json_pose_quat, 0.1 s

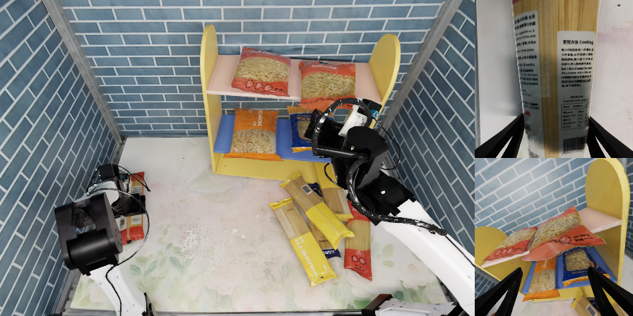R 386 -180 425, 100 -4 -7, -7 -92 -39, 91. L 368 438 14, 25 6 -97, 19 -98 -1, 80. Camera -114 59 882, 64 0 -77, -1 -100 -1
{"right": {"position": [0.386, -0.180, 0.425], "rotation": [0.120, -0.712, 0.160, -0.673], "gripper": 0.091}, "left": {"position": [0.368, 0.438, 0.014], "rotation": [0.016, -0.987, -0.093, -0.128], "gripper": 0.080}}

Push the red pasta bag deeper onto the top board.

{"right": {"position": [0.389, -0.176, 0.429], "rotation": [-0.046, -0.714, 0.054, -0.697], "gripper": 0.092}, "left": {"position": [0.366, 0.437, 0.012], "rotation": [0.016, -0.988, -0.092, -0.122], "gripper": 0.071}}
